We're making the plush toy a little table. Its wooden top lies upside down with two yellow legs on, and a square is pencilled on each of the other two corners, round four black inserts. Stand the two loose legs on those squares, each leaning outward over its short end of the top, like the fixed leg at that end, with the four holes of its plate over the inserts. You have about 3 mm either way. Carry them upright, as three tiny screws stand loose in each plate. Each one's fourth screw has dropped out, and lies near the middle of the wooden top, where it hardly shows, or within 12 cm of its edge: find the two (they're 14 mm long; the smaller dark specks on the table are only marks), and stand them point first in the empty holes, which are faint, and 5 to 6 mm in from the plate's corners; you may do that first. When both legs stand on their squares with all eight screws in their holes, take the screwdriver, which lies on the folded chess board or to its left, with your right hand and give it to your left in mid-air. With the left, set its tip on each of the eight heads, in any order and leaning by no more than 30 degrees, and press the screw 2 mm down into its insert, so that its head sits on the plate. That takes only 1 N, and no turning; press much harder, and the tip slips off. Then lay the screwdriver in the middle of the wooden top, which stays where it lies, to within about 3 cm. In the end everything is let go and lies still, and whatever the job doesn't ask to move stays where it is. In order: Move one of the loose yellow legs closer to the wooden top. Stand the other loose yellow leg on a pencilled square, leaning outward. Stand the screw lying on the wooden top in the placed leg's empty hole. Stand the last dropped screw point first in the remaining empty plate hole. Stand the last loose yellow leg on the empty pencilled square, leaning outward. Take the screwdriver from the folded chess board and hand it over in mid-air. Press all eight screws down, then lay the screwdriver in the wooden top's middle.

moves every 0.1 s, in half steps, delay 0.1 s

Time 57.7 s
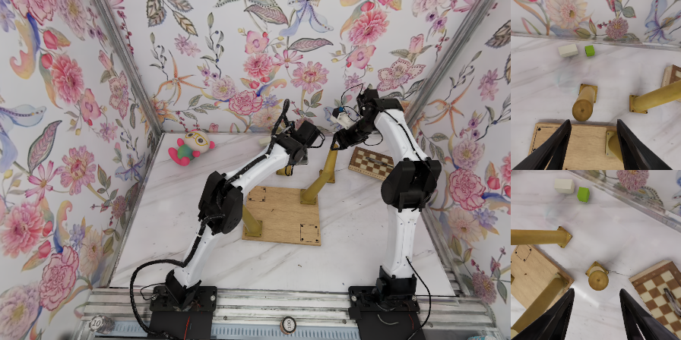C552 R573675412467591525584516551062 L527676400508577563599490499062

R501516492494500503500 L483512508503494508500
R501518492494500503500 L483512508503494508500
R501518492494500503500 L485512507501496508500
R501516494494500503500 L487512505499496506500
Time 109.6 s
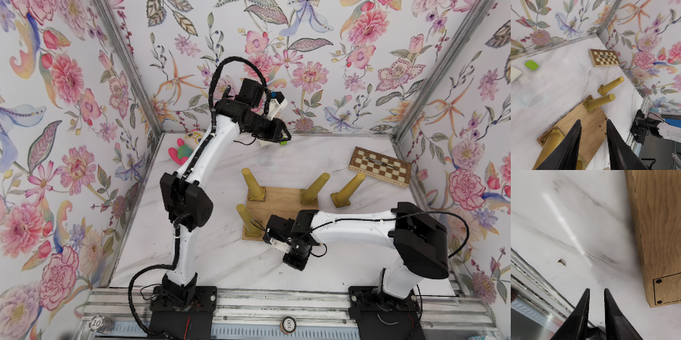C552 R527707315502600497545502589021 L519641391573564524562453437035

R465482484502458496500
R461492484502456496500
R461502486505458494500
R477508492505468494500
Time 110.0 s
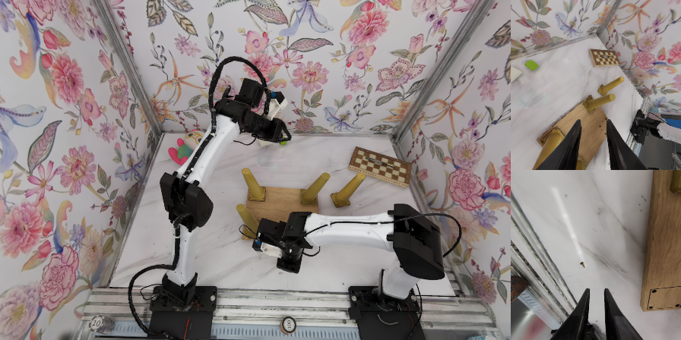C552 R520703312500600497525502597021 L519641391573563524562453437035

R481514494505474494500
R484516498505478494500
R480516498505480494500
R482516498504482496500
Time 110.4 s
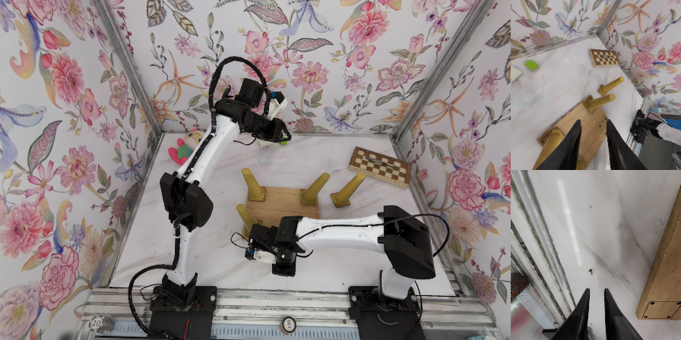C552 R516704310502600498512502599021 L519641391573563524562453437035

R490514501504486496500
R492514501504490496500
R488514503504490496500
R484516500504490496500
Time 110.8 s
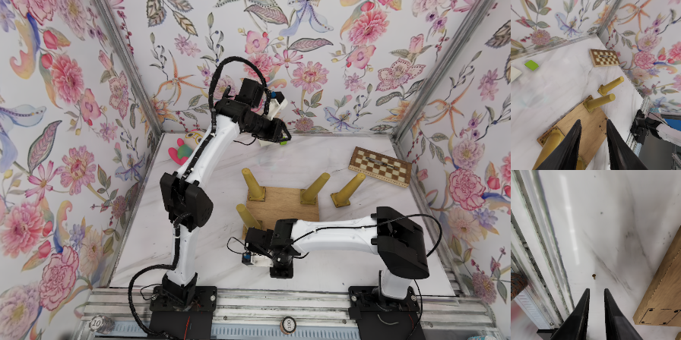C552 R514705308503600498505502600021 L519641391573563524562453437035

R484516498504490496500
R492514501504494496500
R496510504
R497508508
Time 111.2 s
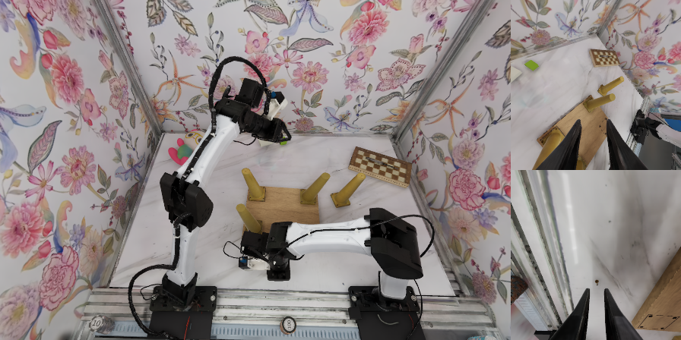C552 R512707307504600498500502600021 L519641391573563524562453437035

R497508508
R499508508
R501510508
R499508506
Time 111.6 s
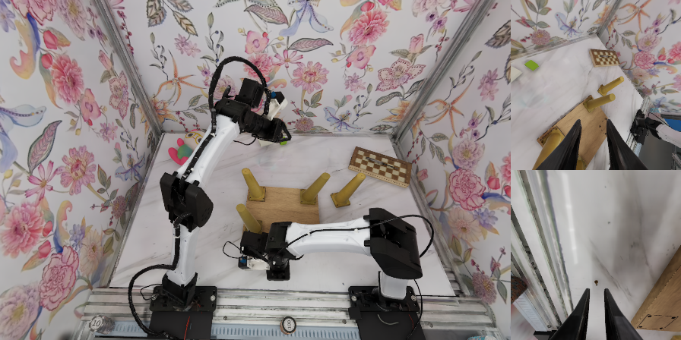C552 R511707308504600499500501600021 L519641391573563524562453437035

R500506504
R498502504
hold
hold
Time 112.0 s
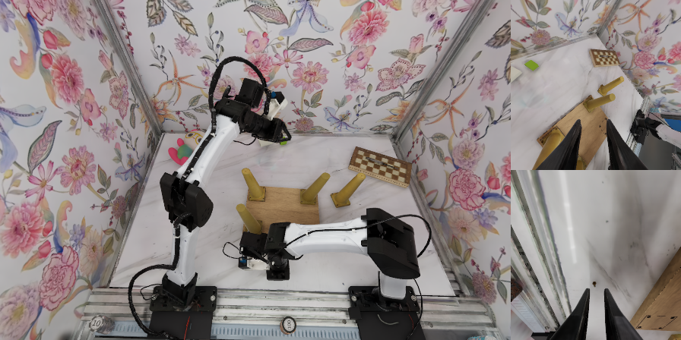C552 R512708308505600500500500600021 L519641391573563524562453437035

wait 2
R500506498498498498500
R500512496498496496500
R500514496498496496500
R500516496498496496500
R501514494498494496500
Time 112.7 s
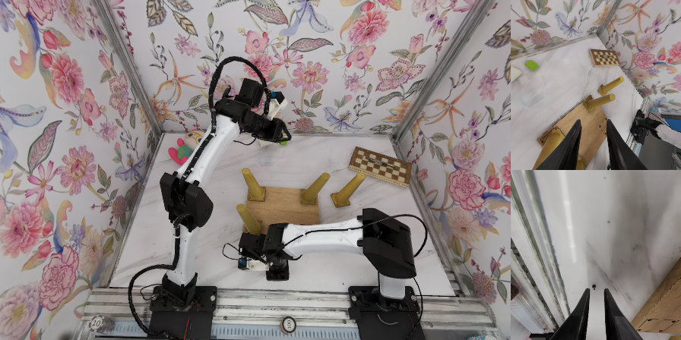C552 R512709308507600500499500600021 L519641391573563524562453437035

R501514494498496496500
R501512494499496494500
R500512496
R500510496
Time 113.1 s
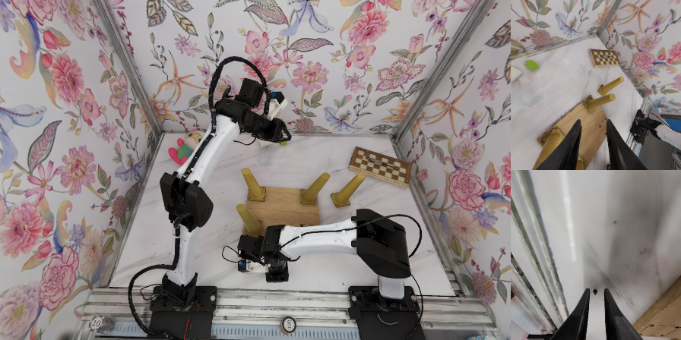C552 R511712308509600499497501600021 L519641391573563524562453437035

R504510496498498496500
R506510497
R506510497499500494500
R506510497499500494500
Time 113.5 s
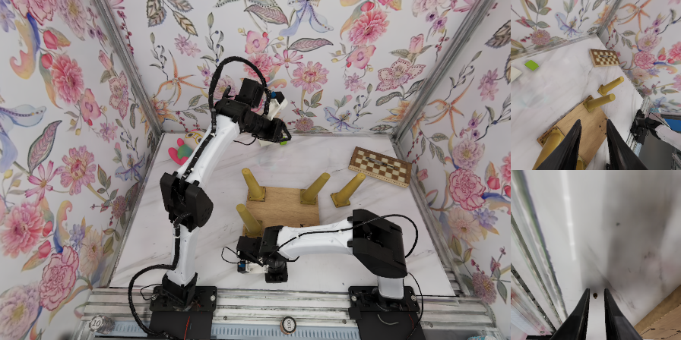C552 R511713308510599499496501600021 L519641391573563524562453437035

R506510497499500494500
R509510495499500494500
R511510495499500494500
R511512495497500494500
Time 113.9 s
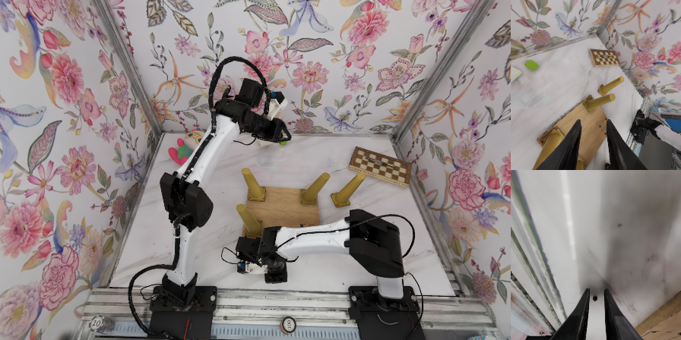C552 R511714308511599499496501600021 L519641391573563524562453437035

R513516495497500492500
R500500500500500500500
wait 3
R500498500
R498496500
R498494500500500502500
R496492502502500504500
R502492498
R508492497
R508492497
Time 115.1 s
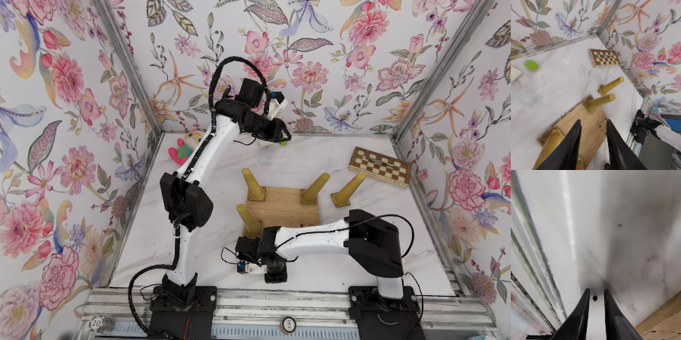C552 R511714308511599499496501600021 L519641391573563524562453437035

R508492497
R508492497
R508492497
R508492497
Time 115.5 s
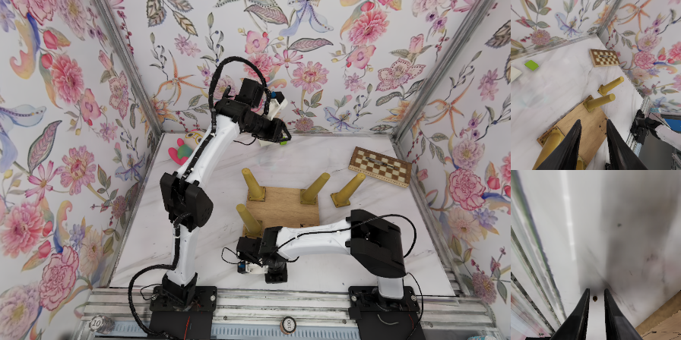C552 R512714308510599500496501600021 L519641391573563524562453437035

R504492498
R502494498
R502496500
hold
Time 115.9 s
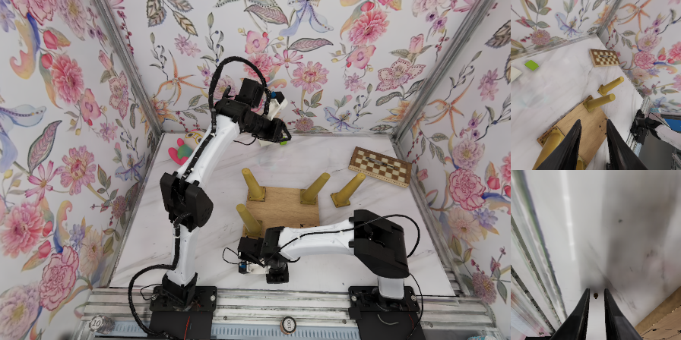C552 R512713307509600500496501600021 L519641391573563524562453437035

R504502498498500498500
R504504498
R506508499498500496500
R506510499499500494500
R508512499497500494500
R508514499497500492500
R508518499497500492500
R508520497497500492500
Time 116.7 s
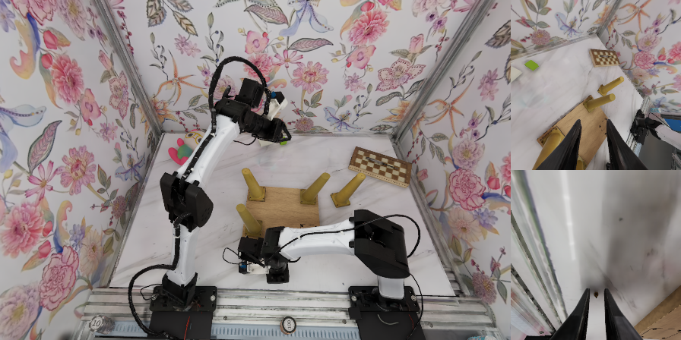C552 R512713307510600500496501600021 L519641391573563524562453437035

R506522499497500492500
R508524499497500490500
R508524497497500490500
R508524499497500492500
R506522499497500492500
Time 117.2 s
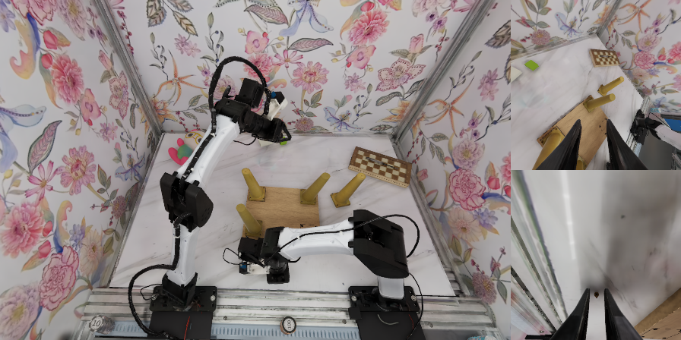C552 R513713307511599499496501600021 L519641391573563524562453437035

R506522499497500492500
R506522499497500492500
R506522499497500492500
R504518498499500494500
R500500500500500500500
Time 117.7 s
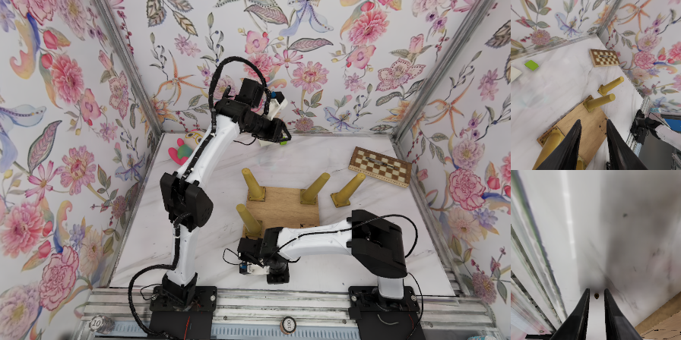C552 R513714307512599499496501600021 L519641391573563524562453437035

hold
R500498500
hold
R500494500
R500492500
R500494500
R500492500
R498490500
R498490500500500500495
R498490500500500500495
R498490500500500502494
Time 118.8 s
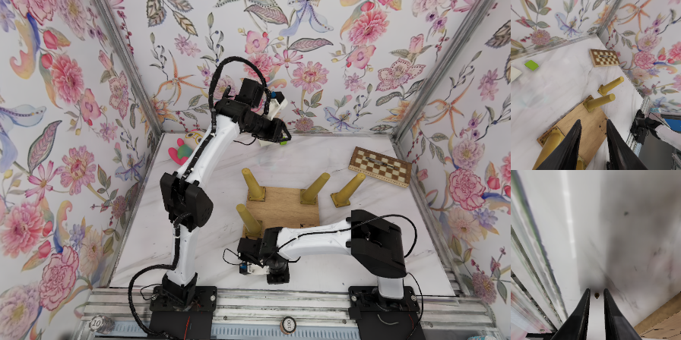C552 R513714307513599499496502600018 L519641391573563524562453437035

R494492501500500502494
R494492501502500504495
R494492501502500504495
R494492501502500504495
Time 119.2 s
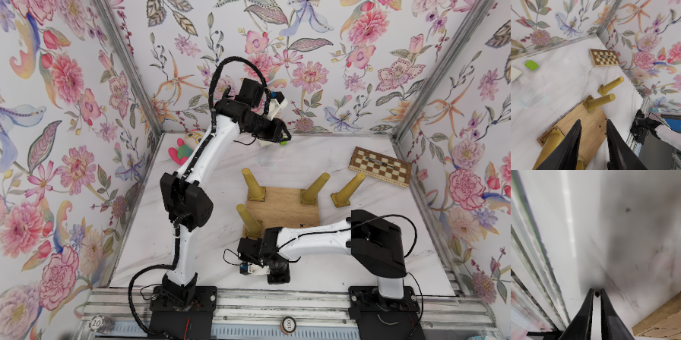C552 R514714307513599499496502600010 L519641391573563524562453437035

R494492501502500504495
R494492501
R494492501
R494492501
R494492501500500502507
R494492501
R496494502
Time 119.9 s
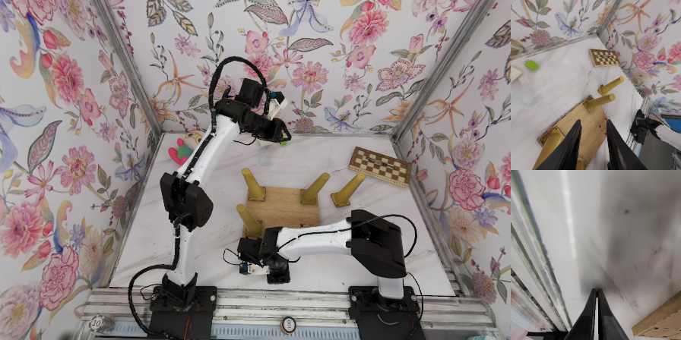C552 R513713307513599499496502600005 L519641391573563524562453437035

hold
R504500498
R504500498
R504500498
hold
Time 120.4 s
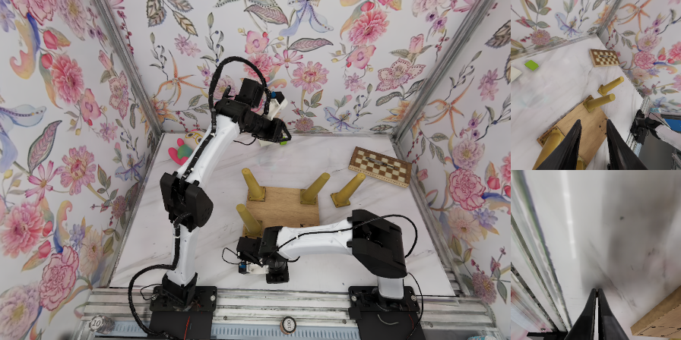C552 R513713307512599499496501600005 L519641391573563524562453437035

hold
hold
hold
hold
R500500500500500502517
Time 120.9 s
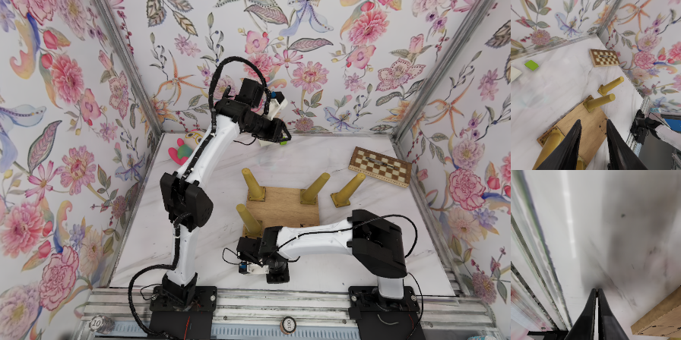C552 R513713307513599499496501600005 L519641391573563524562453437035

R500500500500500502517
R500502500500500500511
R502504500
R502506500
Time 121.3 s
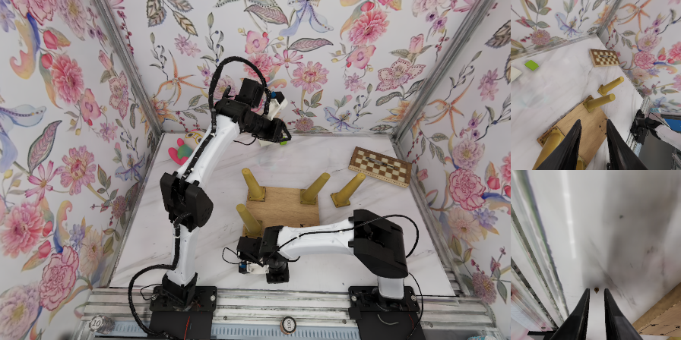C552 R513712307512599499496501600021 L519641391573563524562453437035

R502506500
R502508500
R504510500
R504512500
R506514499500500496500
R506512499
R504512498
R504512498
R504512498
R504512498
R504512498
R504512498
R504512498
R504510498
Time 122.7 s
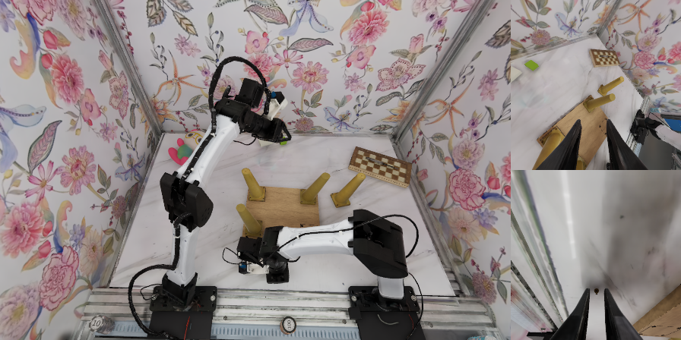C552 R513713307512599499496501600021 L519641391573563524562453437035

R504508498
hold
hold
hold
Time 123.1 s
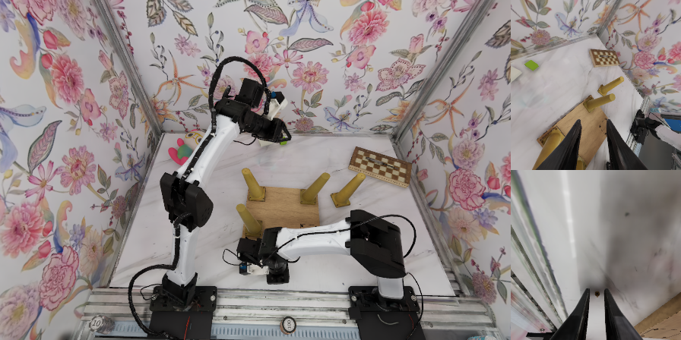C552 R513714307513599499496501600021 L519641391573563524562453437035

hold
R500498500
R500496500
R500494500500500502500
R498490500
R496492502
R492492501
R492490501
R492490501
R492490501
R492492501
R492490501
R492492501
R494492501
R496496500
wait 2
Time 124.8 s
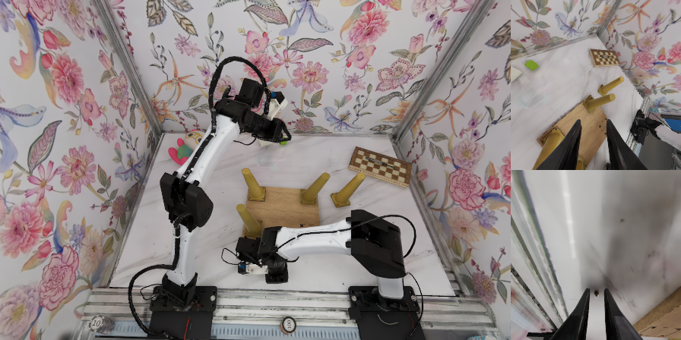C552 R512713307512599499496501600021 L519641391573563524562453437035

R500502500
R502504500
R502508498500500498500
R504510500
R504512498498500496500
R504512498
